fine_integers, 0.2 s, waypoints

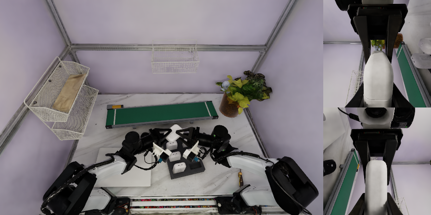R 261 -24 229, 26 96 -1, 2 1 100, 28. L 267 21 230, 44 -90 -1, -1 1 -100, 27. Camera -119 70 887, 64 -2 -77, -2 -100 1
26050,-2411,22865,3000,21003,20741,2775,26737,2126,22965,-4598,19818,-19643,2729

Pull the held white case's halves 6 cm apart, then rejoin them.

26051,-2410,22857,2993,21009,20746,1189,27243,2584,23047,-4770,19770,-19575,1226
